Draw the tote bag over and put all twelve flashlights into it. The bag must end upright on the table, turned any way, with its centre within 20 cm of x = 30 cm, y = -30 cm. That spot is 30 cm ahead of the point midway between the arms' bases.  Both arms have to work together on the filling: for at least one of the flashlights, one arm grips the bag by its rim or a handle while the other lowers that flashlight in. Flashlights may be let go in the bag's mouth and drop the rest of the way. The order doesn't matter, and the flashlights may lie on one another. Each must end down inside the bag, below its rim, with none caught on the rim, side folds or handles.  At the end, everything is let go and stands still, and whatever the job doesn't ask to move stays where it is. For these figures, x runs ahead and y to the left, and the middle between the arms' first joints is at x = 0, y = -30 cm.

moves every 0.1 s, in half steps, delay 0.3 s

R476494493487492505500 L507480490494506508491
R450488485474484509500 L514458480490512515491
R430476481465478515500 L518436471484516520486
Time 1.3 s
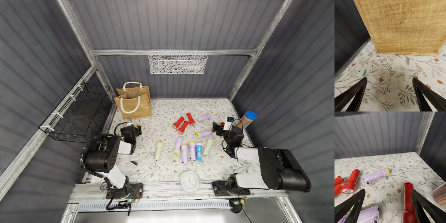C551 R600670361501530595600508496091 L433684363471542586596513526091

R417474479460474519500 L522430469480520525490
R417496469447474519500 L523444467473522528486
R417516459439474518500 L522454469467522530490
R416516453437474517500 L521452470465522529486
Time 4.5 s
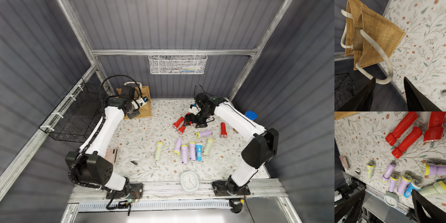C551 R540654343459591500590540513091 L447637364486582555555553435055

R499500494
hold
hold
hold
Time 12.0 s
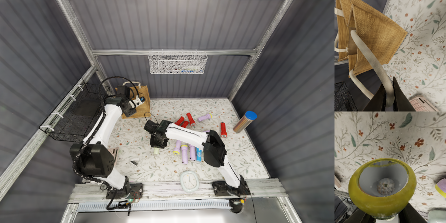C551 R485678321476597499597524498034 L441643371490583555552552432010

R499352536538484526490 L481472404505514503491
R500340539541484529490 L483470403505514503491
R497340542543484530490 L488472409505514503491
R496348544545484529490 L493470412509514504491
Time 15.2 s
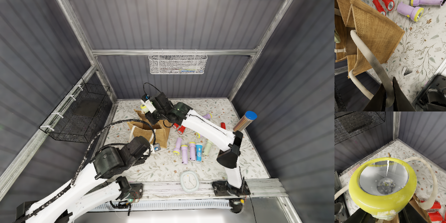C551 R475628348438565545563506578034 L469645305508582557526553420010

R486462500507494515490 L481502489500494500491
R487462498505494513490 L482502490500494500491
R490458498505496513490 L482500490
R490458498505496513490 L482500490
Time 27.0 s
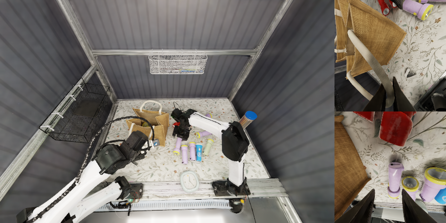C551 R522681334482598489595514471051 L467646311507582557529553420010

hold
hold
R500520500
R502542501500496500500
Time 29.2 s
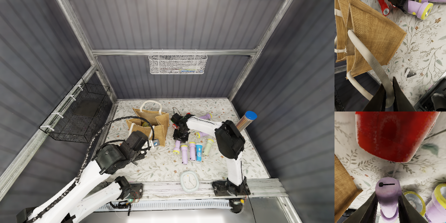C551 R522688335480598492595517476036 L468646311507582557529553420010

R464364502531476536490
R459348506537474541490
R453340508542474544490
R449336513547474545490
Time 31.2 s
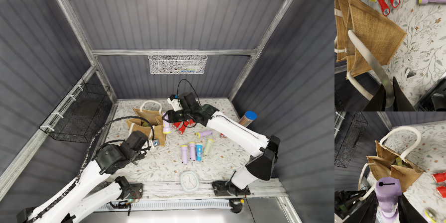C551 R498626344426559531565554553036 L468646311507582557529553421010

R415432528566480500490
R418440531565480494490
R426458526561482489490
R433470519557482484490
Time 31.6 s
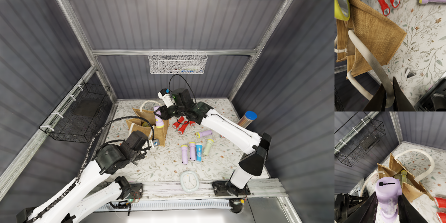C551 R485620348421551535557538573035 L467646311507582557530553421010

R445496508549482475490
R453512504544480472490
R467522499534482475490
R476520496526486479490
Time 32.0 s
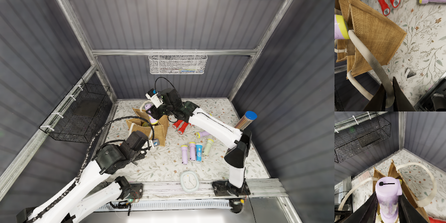C551 R474624353424552539552513584035 L467646311507582557530553421010

R482508495522488486490
R483484493519492497490
R485474494518494503490
R486470492514496508490
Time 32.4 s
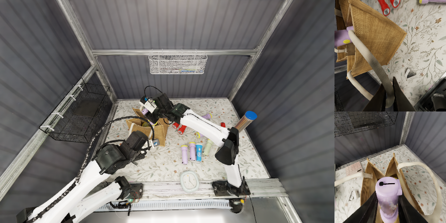C551 R471636354430561538546497589035 L467646311507582557530553421010

R485476494513496509490
R485478494511496508490
R483468493512496511490
R482462495514496512490
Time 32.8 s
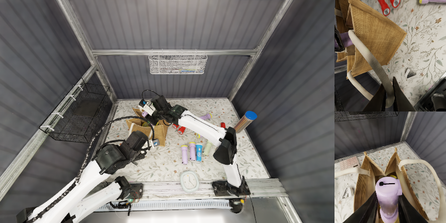C551 R471640353433563538544493590035 L467646311507582557530553421010

R482468495514496512490
R482470495512496511490
R484470491510496510490
R486466488509496508490
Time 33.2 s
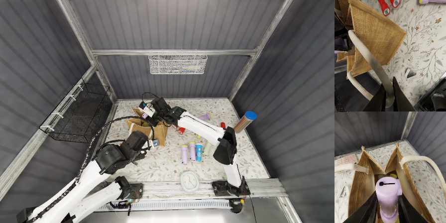C551 R471642354433563538543491590035 L467646311507582557530553421010

R486466488509498508490
R488466489508498510490
R488464486508496510490
R488464486506496509490
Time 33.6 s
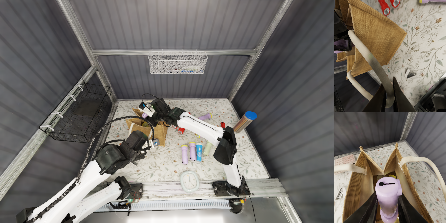C551 R470643354433563539543490590035 L467646311507582557530553421010

R490462486506496509490
R492464487504496508490
R494466488504498508490
R499468492504498505490
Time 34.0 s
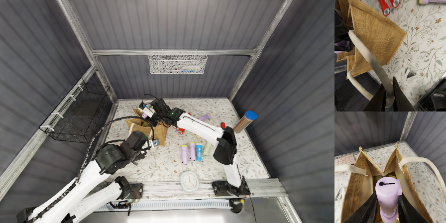C551 R470643354432562540543489589035 L467646311507582557530553421010

R501474498
R504482505
R504492508
R503498509
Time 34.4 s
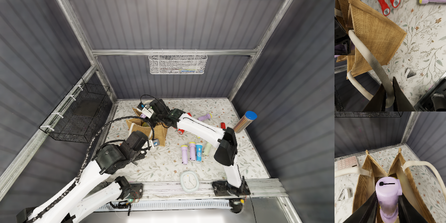C551 R468640352430559540542489590035 L468646311507582557530553421010

R503498509
R501498506
R500498503
R499498504
R499498504
R499498504
R500504503
R502508501
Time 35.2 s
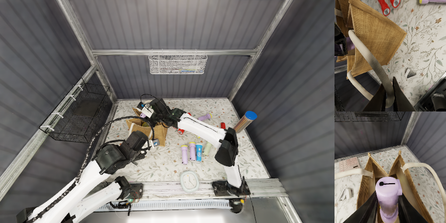C551 R468638352429559540542489590035 L468646311507582557530553421010

R502510501
R502510501
R502510501498500499523
R502508501498500499523
R500508500498500499521
R500510500
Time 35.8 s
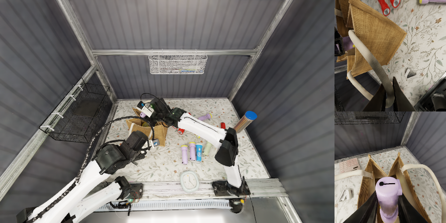C551 R468638352429558540542488590036 L468646311507582557530553421010

R498508499
R498508499
R524490487484506499500
R549472475471510497500
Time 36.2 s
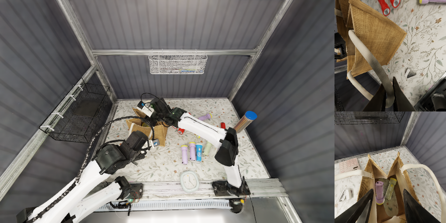C551 R468638352429558540542489590057 L467646311507582557530553421010

R570466466457518495500
R582452459452522498500
R586458453451526497500
R585474447447526495500
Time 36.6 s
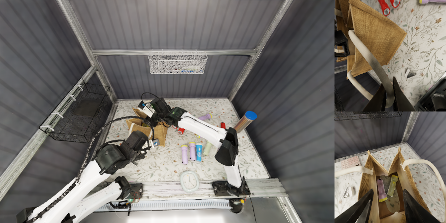C551 R472639351433564536544496590057 L467646311507582557530553421010

R582498445447528492500
R580516444445530488500
R580530441447532485500
R581544440448534481500
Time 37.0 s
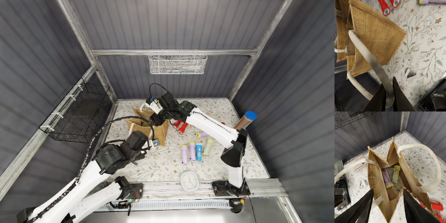C551 R484633346437572529555515582057 L467646311507582557530553421010

R579560438450534477496
R577566442453536477500
R575570445456536476495
R573568448460536477500
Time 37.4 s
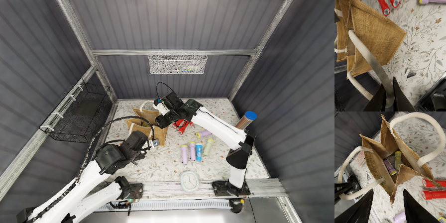C551 R494638339446582520567528569056 L467646311507582557530553421010

R571566450463536476500
R570564451466536476500
R571564454468538473500
R571564454471538472500
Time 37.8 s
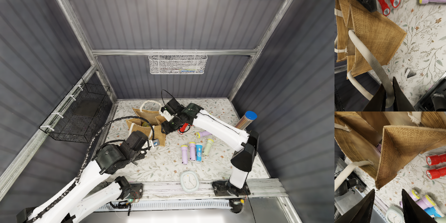C551 R503649331458590510580531551051 L467646311507582557530553421010

R572566455472538471500
R575566455473538469500
R574564457474538467500
R576564458475538466500
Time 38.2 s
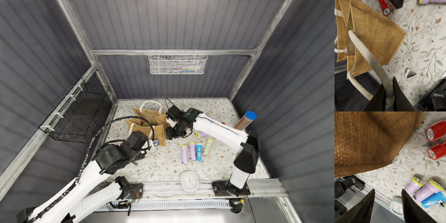C551 R511660325469595501590529533051 L467646311507582557530553421010

R559542468484530474500
R558540470487528474500
R554536472487526474500
R555538470487524474500
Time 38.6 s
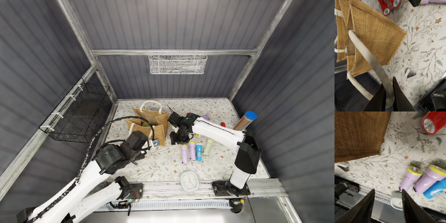C551 R519670320481598493597520515051 L467646311507582557530553421010

R546526476490518479500
R545526478492516477500
R544524479493514478500
R544526479493514478500
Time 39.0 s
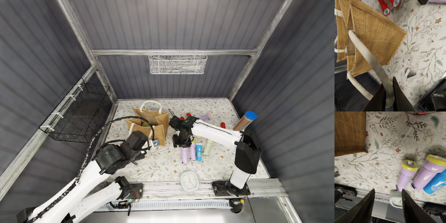C551 R523675317487599490599514505051 L467646311507582557530553421010

R544526479492512480500
R540522481492512480500
R536520484494510481500
R536522484494510481500
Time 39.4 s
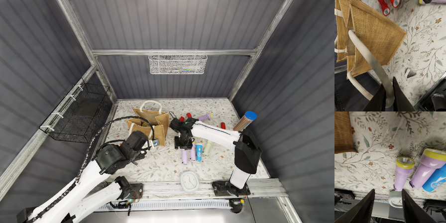C551 R525678315491599488600509499051 L467646311507582557530553421010

R539526483492510480500
R536522484494508481500
R531518487494506484500
R530516489496504485500
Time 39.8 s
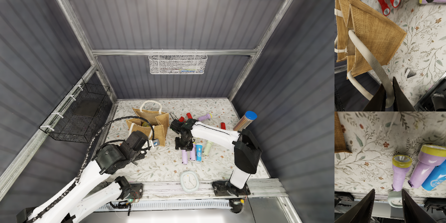C551 R527679314493599486600507496051 L467646311507582557530553421010

R527514489496504485500
R528514488496504485500
R527514489496504485500
R527512489495502487500
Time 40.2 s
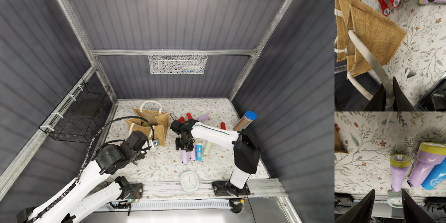C551 R527680313493599486600506495051 L467646311507582557530553421010

R521508490495502489500
R516506491496500492500
R509504494497500493500
R505502496
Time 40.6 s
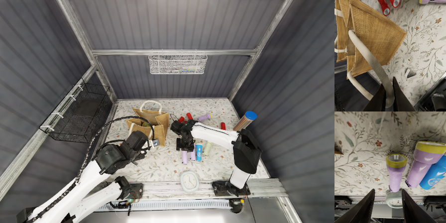C551 R530681313497599485600502493051 L467646311507582557530553421010

hold
hold
R496498499
R496498499
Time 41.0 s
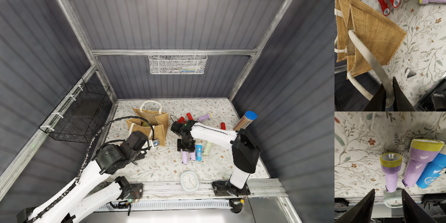C551 R531682312500599484600499493051 L467646311507582557530553421010

R496498502
R496498502
R496498502
R496498502
R496498502
R500518500500496503500
R502540497500490503500
R502560497500490503500
R500572497500492503500
R494566505502494504500
R490560508504494505500
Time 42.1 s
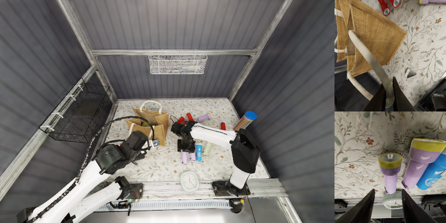C551 R532686311501599483600498494051 L467646311507582557530553421010

R485544511505496506500
R485536511505496506500
R488524511504496505460
R493516507502496504460
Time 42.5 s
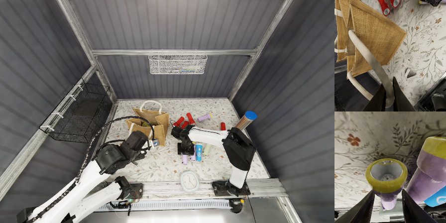C551 R532695311502598483600497495051 L467646311507582557530553421010

R497510505500496503466
R495510504500496503466
R496510502500496503466
R496510502
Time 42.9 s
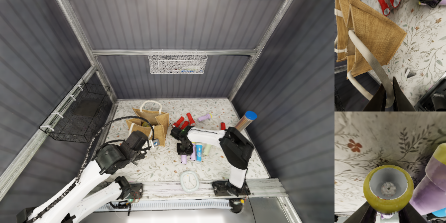C551 R531696312501599483600498495035 L467646311507582557530553421010

R487464508506492509490
R478418511511488515490
R462382523519484525490
R449348531526480535490
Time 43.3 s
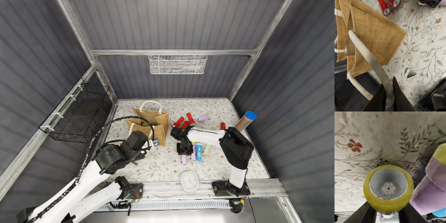C551 R531696312501599483600499496035 L467646311507582557530553421010

R447344531532478542490
R450354523531476539490
R451368517531476536490
R446372518533474537490
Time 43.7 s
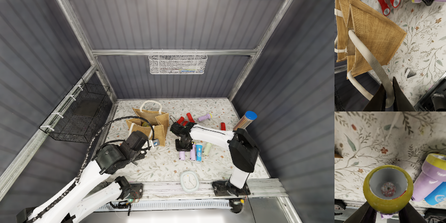C551 R525681318488599495599513505035 L467646311507582557530553421010

R445372520536476540490
R442366523538476543490
R437364527543478547490
R433362529543478550490
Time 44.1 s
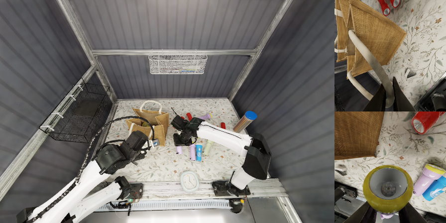C551 R519667321474596506595524518035 L467646311507582557530553421010

R432360528545478551490
R429358529547478552490
R427354532550478554490
R424350532552478555490
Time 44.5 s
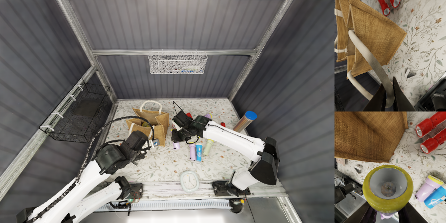C551 R513655325459589518588534532035 L467646311507582557530553421010

R422348538554480555490
R438370525542484544490
R437364527545484544490
R430356537550484540490
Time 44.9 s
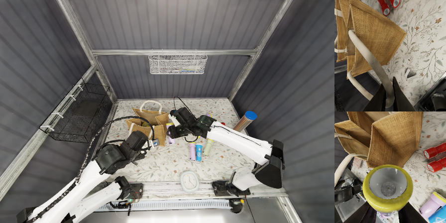C551 R505645330443577529579541546035 L467646311507582557530553421010

R439368531545488536490
R433368541549488534490
R432388548549490524490
R424390560552492519490
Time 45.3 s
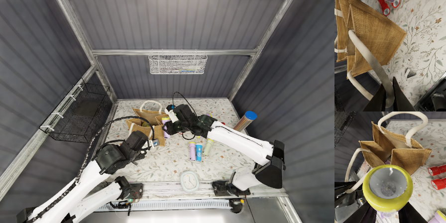C551 R497634335433565536571541558035 L467646311507582557530553421010

R441402547543494518490
R442414545544494511490
R441422549544494504490
R436450560542492493490
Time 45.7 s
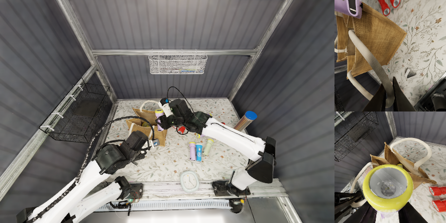C551 R488628342429556542566533567035 L467646311507582557530553421010

R441484557536492484490
R458508532525490481490
R471514514517490483490
R481506503512490489490
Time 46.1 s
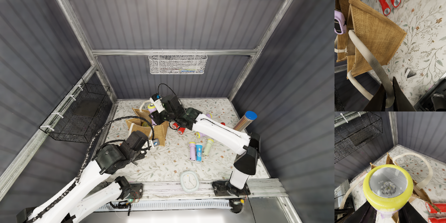C551 R479627350431554547565518574035 L467646311507582558530553421010

R484478501511492498490
R486470500510494502490
R486466500510496507490
R486470500509498508490
